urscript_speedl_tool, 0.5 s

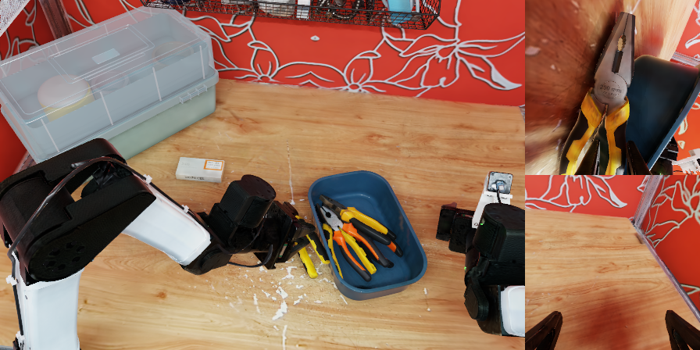R 398 625 418, 42 37 83, 91 -21 -36, 95. L 87 685 409, 76 55 34, 36 -80 48, 26. Camera 724, 1 78 63, 100 -1 0

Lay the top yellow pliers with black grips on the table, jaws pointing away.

speedl(in_tool([0.000, 0.000, 0.000, 0.00, 0.00, 0.00]), a=5) # right
rq_move(2) # right
speedl(in_tool([0.001, 0.003, -0.001, 0.00, 0.00, 0.00]), a=5) # left
rq_move(255) # left
